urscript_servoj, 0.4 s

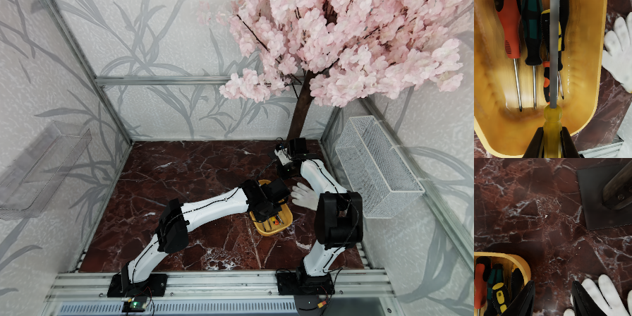R joints 2 99 75 -39 -9 -17, 418 -264 125, 44 18 -88, 37 -93 0, 37. L joints -66 133 125 -59 -4 -83, 233 -191 112, 21 -32 -92, 27 -89 38, 17. Camera -125 -58 884, 64 0 -77, -1 -100 0
servoj([0.0316, 1.7195, 1.3134, -0.6846, -0.1606, -0.3022]) # right
rq_move(156) # right
servoj([-1.1572, 2.3182, 2.1795, -1.0277, -0.0746, -1.4548]) # left
rq_move(210) # left

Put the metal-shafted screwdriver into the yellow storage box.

rq_move(158) # right
servoj([-1.1547, 2.3347, 2.2130, -1.0410, -0.1200, -1.5269]) # left
rq_move(255) # left
